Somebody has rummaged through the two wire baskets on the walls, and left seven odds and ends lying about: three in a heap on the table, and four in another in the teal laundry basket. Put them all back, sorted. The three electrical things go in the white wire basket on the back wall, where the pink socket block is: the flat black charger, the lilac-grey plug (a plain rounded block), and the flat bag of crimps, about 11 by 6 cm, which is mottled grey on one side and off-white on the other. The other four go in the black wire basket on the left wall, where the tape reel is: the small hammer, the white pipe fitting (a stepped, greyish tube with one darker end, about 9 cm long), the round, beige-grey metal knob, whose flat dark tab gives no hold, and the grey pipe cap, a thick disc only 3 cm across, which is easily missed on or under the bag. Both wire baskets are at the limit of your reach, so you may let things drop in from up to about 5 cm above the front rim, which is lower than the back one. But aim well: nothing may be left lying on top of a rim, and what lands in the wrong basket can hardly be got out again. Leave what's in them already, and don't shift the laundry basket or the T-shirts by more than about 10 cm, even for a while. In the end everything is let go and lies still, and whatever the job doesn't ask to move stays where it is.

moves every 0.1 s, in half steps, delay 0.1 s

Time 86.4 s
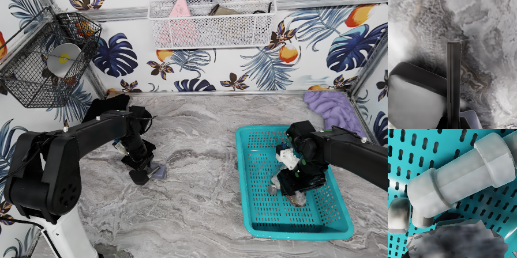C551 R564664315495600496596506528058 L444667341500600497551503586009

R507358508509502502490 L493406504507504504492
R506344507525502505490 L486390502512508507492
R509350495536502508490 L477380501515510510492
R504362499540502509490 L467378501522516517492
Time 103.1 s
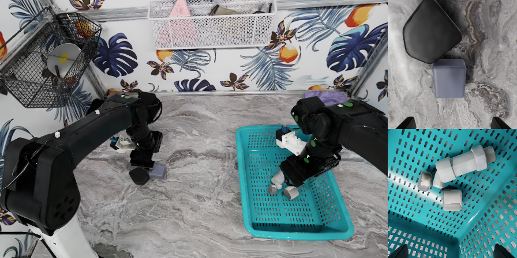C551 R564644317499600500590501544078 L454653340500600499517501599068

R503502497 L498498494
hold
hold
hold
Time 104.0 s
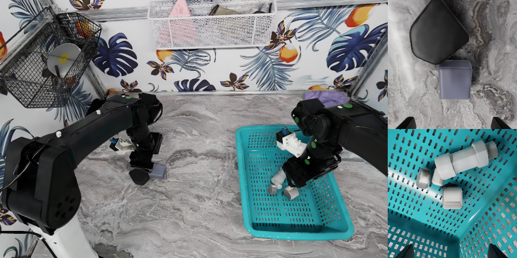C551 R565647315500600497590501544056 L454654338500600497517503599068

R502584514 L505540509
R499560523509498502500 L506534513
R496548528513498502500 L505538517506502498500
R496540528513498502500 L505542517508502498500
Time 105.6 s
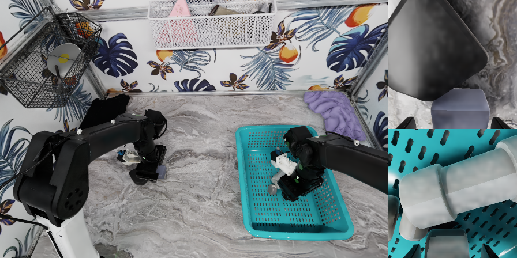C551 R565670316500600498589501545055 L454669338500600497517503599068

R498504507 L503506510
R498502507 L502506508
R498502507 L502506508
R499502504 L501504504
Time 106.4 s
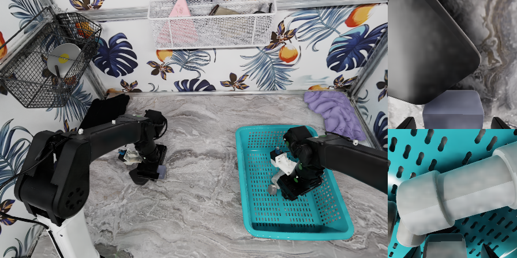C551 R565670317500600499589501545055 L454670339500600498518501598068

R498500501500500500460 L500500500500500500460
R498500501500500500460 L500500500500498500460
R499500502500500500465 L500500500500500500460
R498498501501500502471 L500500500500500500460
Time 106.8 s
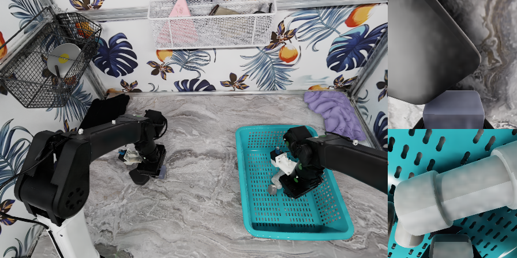C551 R565670317500600499589500545031 L454670339500600498518502598043

R498498501501500502470 L500500500500500500460
R498498501501500502470 L500500500500498500460
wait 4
R498484501 L500468500
R498468501 L500438500
R498454501 L500410506505502503490
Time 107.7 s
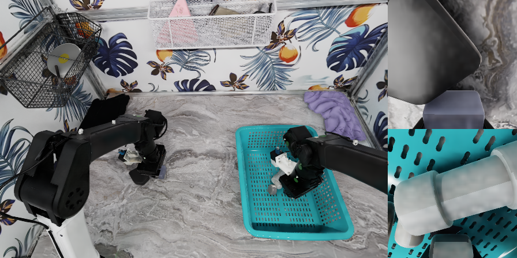C551 R565670316501600498589500545031 L454669339500600497517503598043

R499444502 L502388514512506505490
R499444502 L502390512514508506490
R500434500 L497388520523514514490
R499422498 L493390525530520522490
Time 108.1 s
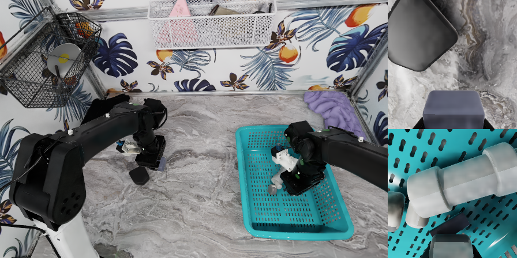C551 R565664317501600498589500545031 L456657342499600503520497598043

R499412498 L492386536538524528490
R499406496 L492380542543526531490
R499406490500502500490 L490376549545528532490
R500408485498504501490 L488374550547528532490
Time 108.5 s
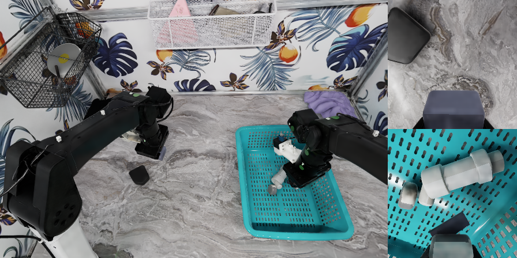C551 R565653319500600500589500545031 L458644347489597520534485593043

R495410485498506501490 L486374552549528531490
R490414486498508501490 L486370552549526531490
R476420488498510501490 L490366557553526532490
R462426491498510501490 L494360562555528532490
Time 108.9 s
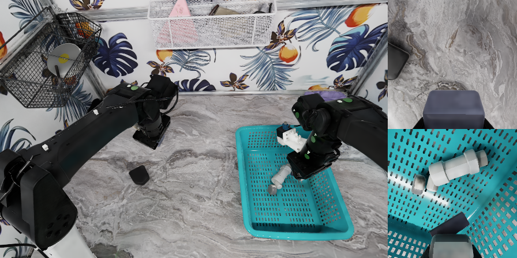C551 R564641320500600500590500543031 L459632353480590538550476583043

R452444491496510501490 L494360562557528529490
R448460495494510500490 L494356562557526529490
R462480492493510498490 L492378550548518521490
R457490496494510500490 L496374549550518521490
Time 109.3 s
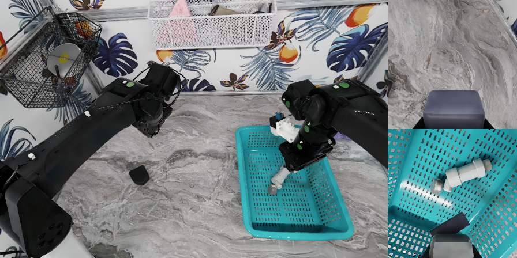C551 R556633321500600501591500542031 L459620360477579557565469569043

R448492499496512499490 L498368551552520520490
R455492503498510501490 L497380545546516515490
R448494507500510500490 L497370545549518517490
R446494508502512501490 L497366547549520519490
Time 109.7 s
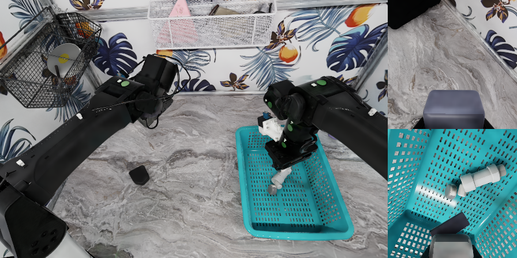C551 R549634321500600499592500540031 L460611365477568569575467557043

R457492509502510501490 L497380538544516516490
R448494509502508501490 L497372540549516517490
R444494515505510503490 L497366545551518518490
R453494512504510501490 L494382537546514514490
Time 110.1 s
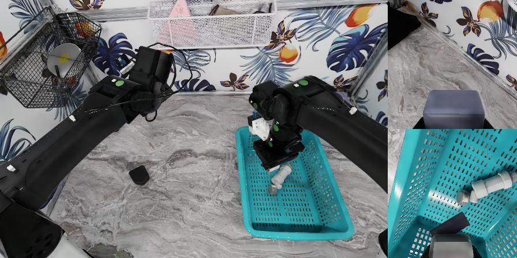C551 R541634323500600500593501537031 L462601371481556581584467543043

R447496510505508503490 L494376542548516515490
R444494515505510503490 L495368545553518518490
R455492516505510503490 L491380538548514513490
R446494514507510504490 L492372544550516512490
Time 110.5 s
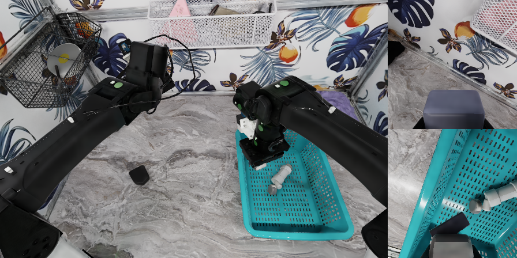C551 R532634325499600501593501536031 L464593377485542589591470529043

R443496513507510504490 L496364549554520513490
R452494512507508504490 L495380541547518509490
R446494514507508504490 L500380548549520510490
R442494517508510506490 L506384557550524514490
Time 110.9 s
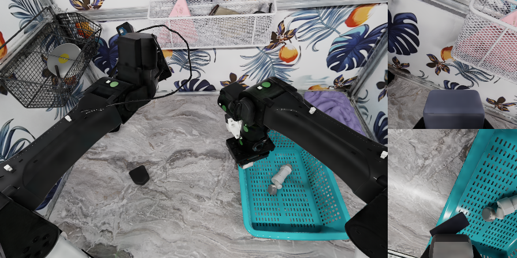C551 R525635326497600503594502534031 L464584383491528595595474517043

R453494516506508507490 L506398548545520512490
R446496514506508507490 L507396558548522513490
R440496516508510506490 L510382562552524514490
R448494515508508506490 L507382550549520510490
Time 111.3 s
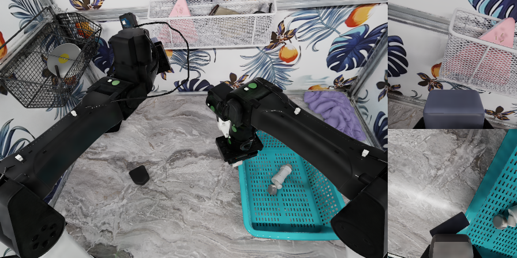C551 R517635328495600505595503532031 L465580392499517599598481504043

R438498514506508507490 L505380544551520510490
R430504519506510505490 L507380538549520510490
R413506524506512507490 L507376544551522510490
R435506513504508505490 L503390530546516507490
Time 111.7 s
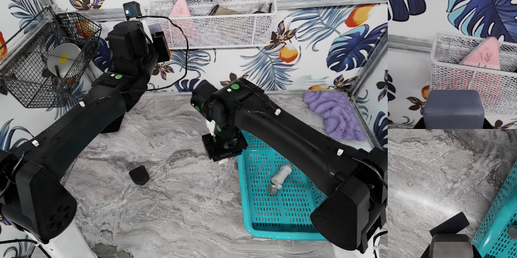C551 R506636331492599508595505530031 L467574401508505600599487493043

R449526505500510500490 L503396530544518508490
R460542506498512499490 L505396532547520509490
R449558511498514499490 L506390540552522512490
R455574509497512497490 L505400544547518509490
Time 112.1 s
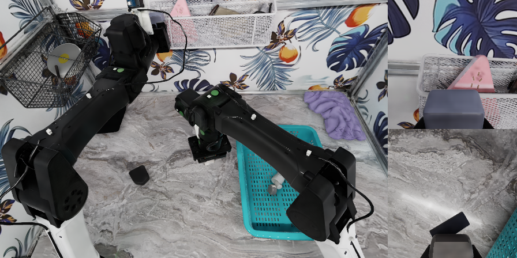C551 R499643332493600506596505527031 L469569408516495599598493483043

R462580507496510495490 L507408544542514506490
R473578508494510495490 L510414541538512503490
R483554507497510497490 L505422525534510500490
R485552505496508495490 L503438532533508499490
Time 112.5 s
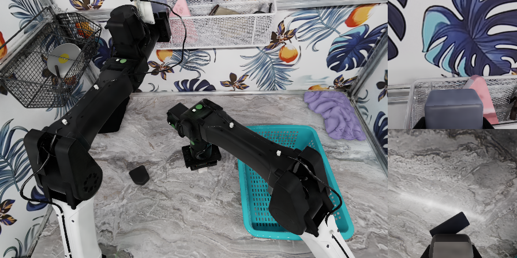C551 R495656332497600501597502523031 L472563417522485596597498477043

R487544504499508496490 L498460530523504499490
R487544504499506496490 L497446524525504499490
R487532504 L493444511523502499490
R488528502 L490448507521502500490
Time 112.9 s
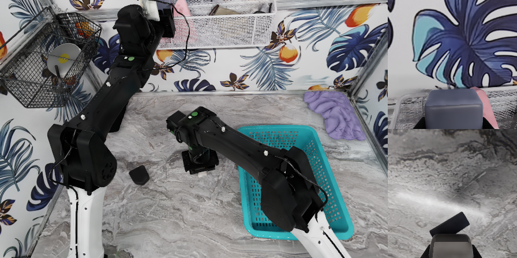C551 R494663332500600499598501521031 L474565423524482595597498475043

R490524501502502499490 L488450508518502499490
R492522500 L488452508518502499490
R495526497 L487458506515500500490
R496528495 L487464504515500500490
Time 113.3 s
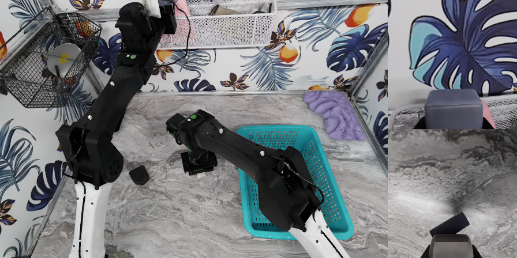C551 R494665333499600500598501521031 L475563425525479594597499474043

R496530495499502496490 L487466504513500500490
R495528497 L487470504513500500490
R495528497 L487472504511500501490
R495522497 L486476502510500499490
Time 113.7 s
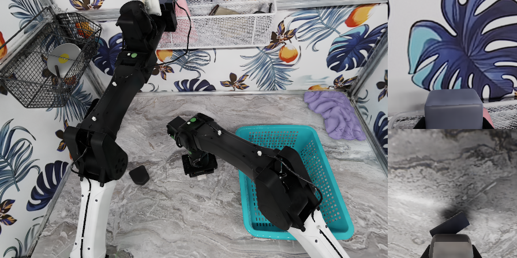C551 R494668333499600499598501521031 L475562426525477594597499474043

R497516497 L485476500510500499490
R496512495 L485478498508500500490
R498510494 L485478498508500500490
R498510494 L485478498508500500490
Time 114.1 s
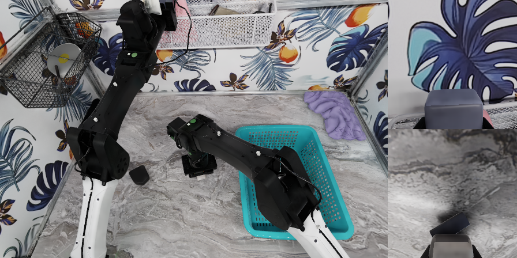C551 R493669333499600499598501520031 L475562426525477594597499474043

R498508494 L487480498508500500490
R499506496 L489480497508500500490
L493482496508500500490
L498484494506500500490
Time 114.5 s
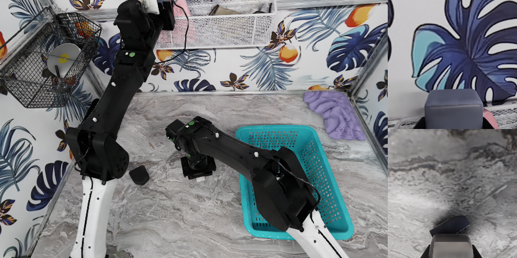C551 R493670332500600499598501520031 L473561427525476594597499474043

L501484496
L503488495
L503490495
L503494497
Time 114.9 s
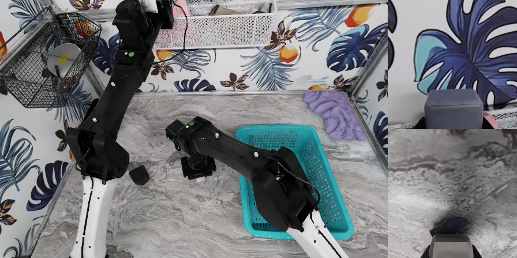C551 R493670332500600499598501520031 L473560427525474593597500474043

L503498497
hold
hold
R501500502500500500530 L501500498500500500540
R501500502500500500530 L499498498500500500540
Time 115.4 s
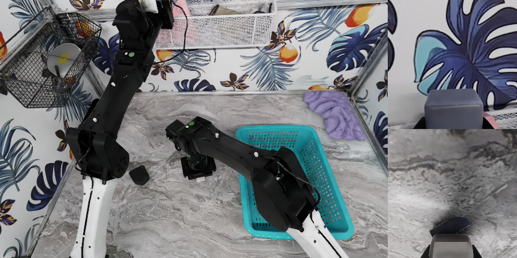C551 R493670332500600499598501520034 L473560427525474593597500474047

R501500502500500500526 L499494496500500500537
L499494496499500498505
L499494496
L499494496
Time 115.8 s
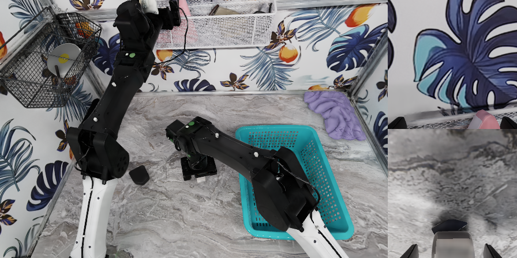C551 R493670332500600499598501520060 L473560427525473593597501474085

L499492496
L499492496
L497492497
L497492497
R500482500 L494470481504500499500
R500468500 L492448467508500498500
R500454500 L487446450506500498500
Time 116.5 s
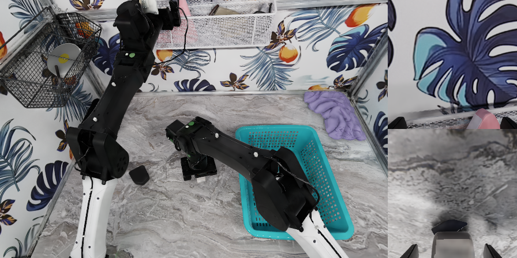C551 R493669332499600499598501520060 L473560426525475593597500474085

R502450499502500501500 L484448438506500498500
R505446496502504501500 L480466427502498499500
R508442493505508503500 L480476420500498500500
R505426496510510505500 L478498419494496500500
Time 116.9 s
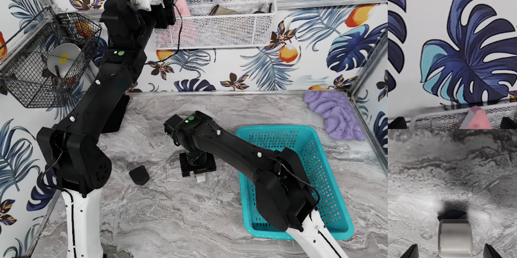C551 R493665332499600499598501519060 L470555415525478594597500474085

R502412499513512509500 L477508421491494498500
R500412500514510511500 L483512444493494498500
R500410500515514510500 L486526452484492496500
R500410500515516510500 L486548454473488493500
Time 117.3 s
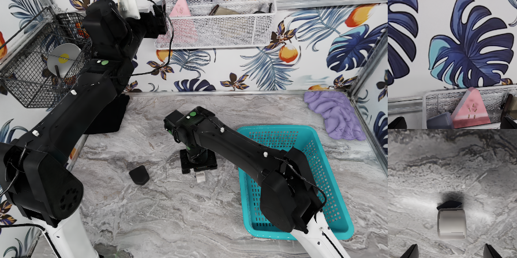C551 R493658333497600503599502514060 L466555402523483596597499476085

R499422498513514509500 L489558462469490495500
R499416496514516511500 L486566458465488494500
R497410497516518512500 L481574458461486495500
R497414497515516510500 L482578466461486495500
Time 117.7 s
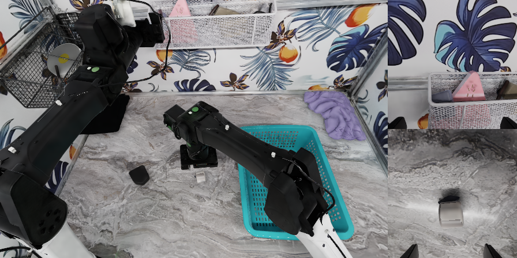C551 R493653333497600506600503507060 L463561394519496598598493481085

R503412497515516510500 L482584461459486495500
R513418496515518508500 L479590456457484494500
R517426495512518507500 L482586461460486497500
R521428494510520505500 L481586458457486496500
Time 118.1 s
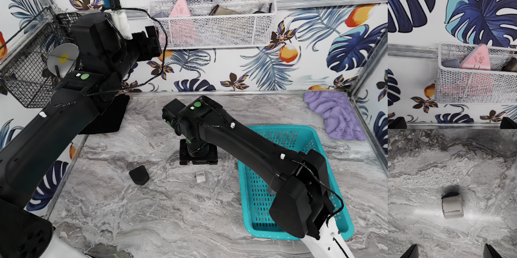C551 R494645333495599512600505499060 L460570386513514598598487489085

R527432494509522503500 L480588454457484496500
R525440495507518504500 L481586458460486497500
R536440495509520503500 L481590456458486498500
R546444493509522503500 L478594452455484497500
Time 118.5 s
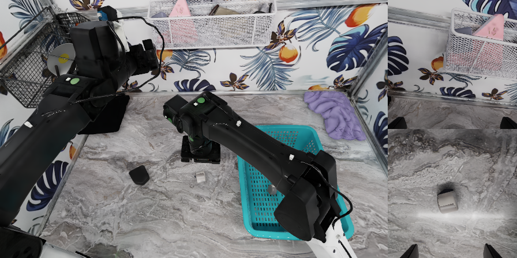C551 R496641332496599513600505492060 L457578379508530595598483497085

R548452494509520503500 L481588458460486497500
R554458499509522502500 L480592454458486498500
R553462503511522501500 L479594452455486497500
R545466503511520503500 L481586458460486497500
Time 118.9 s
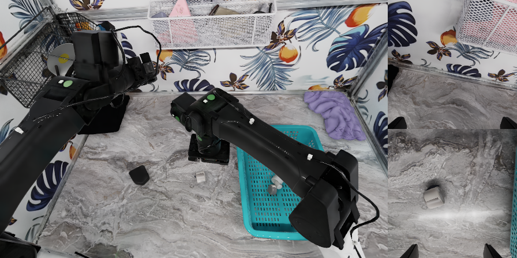C551 R504639330500599513598502483060 L454587372505547588598480506085

R549466502509520502500 L478590454458486498500
R552466501509522502500 L475594451454484499500
R549468502508518500500 L476586455460486499500
R556472498506520498500 L476590453458486498500
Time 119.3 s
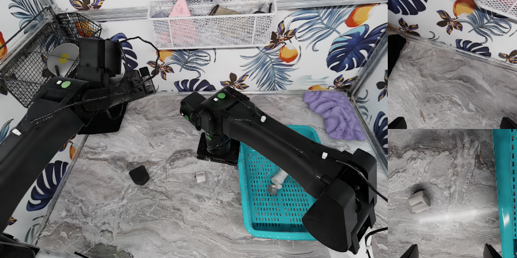C551 R511638330504599512597500474060 L452597365501563578597479515085

R560474497506520498500 L475594451455486497500
R555474494506518498500 L479584456460488497500
R558472497508520498500 L476590455457488496500
R558472497510520499500 L476600453453486497500
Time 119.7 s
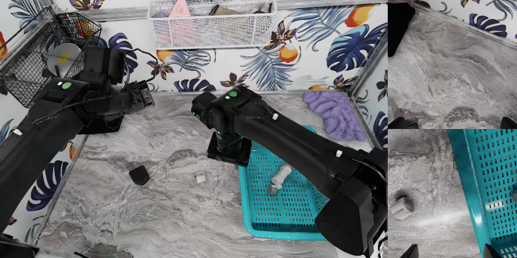C551 R518638329507599511594497466060 L449606359499574567595480524085

R553474495508518500500 L478594461455488497500
R555474496508520500500 L477602459453488497500
R556474498510520499500 L477612459449488496500
R553478497510518499500 L480606460453488497500
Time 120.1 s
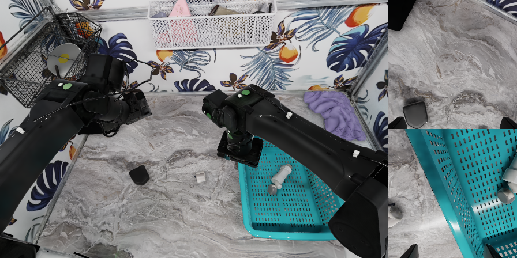C551 R525638328510599511591495459060 L446615353498584554593482533085

R567482495512522498500 L482602461453490497500
R580484495515526500500 L484596459455490497500
R594486493516530499500 L481598458453490497500
R566480499517524501500 L483584465460492499500
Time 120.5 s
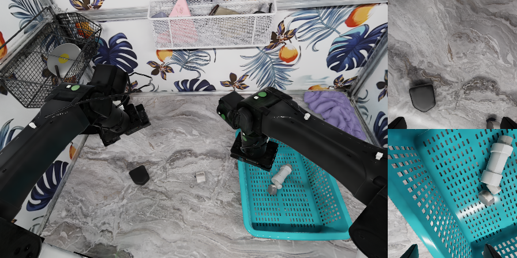C551 R537639326514599510585493448060 L444625348498592539590485540085

R563490502519524501500 L485584463460492499500
R565504502519526501500 L484584459458490498500
R580516495516530499500 L480594454453488497500
R575528507516526499500 L478602452449488496500
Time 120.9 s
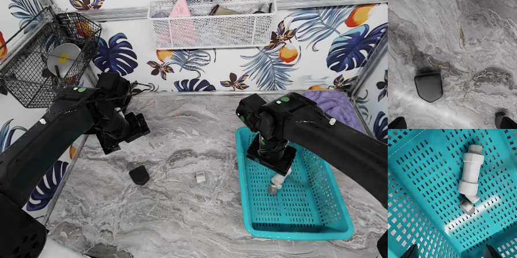C551 R548642325516598511578494438060 L442633345499597526588489546085

R559542516519518501500 L479604452449488496500
R542552521517512501500 L483598451451490496500
R528558525515506502500 L486604454460492497500
R522556533516502504500 L489610457468494499500
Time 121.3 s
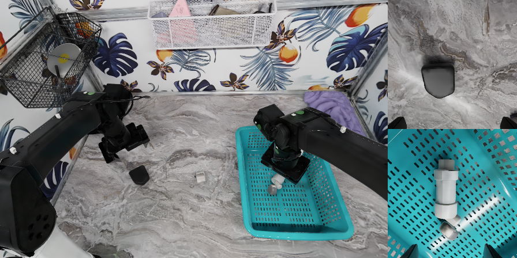C551 R556652325518598511572494431060 L439645340500600509586495551085

R515548531515500502500 L490598467477496501500
R512550528511498501500 L493590483484498501500
R509548524508498500500 L494582493490498501500
R510542520508498500500 L496576493490498501500
